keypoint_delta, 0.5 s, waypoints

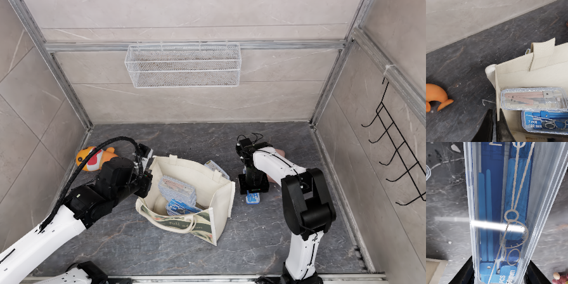R 145 824 441, 6 100 -3, 100 -6 8, 52. L -216 651 423, 24 61 76, 91 13 -39, 3. Camera 886, -1 76 65, 100 1 0

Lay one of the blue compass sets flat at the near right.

R497530510493496506479504509 L500500500496499502505500498
